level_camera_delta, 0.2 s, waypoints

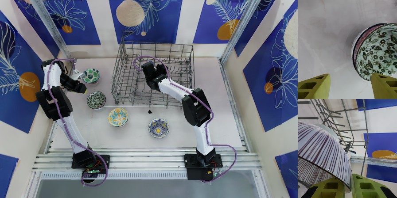R 90 770 671, 44 36 82, 29 -92 24, 6. L -420 839 547, 36 93 2, 88 -33 -33, 45. Camera 960, -1 86 51, 100 1 0

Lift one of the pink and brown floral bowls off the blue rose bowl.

R499523511501501504494 L512526502501506497501
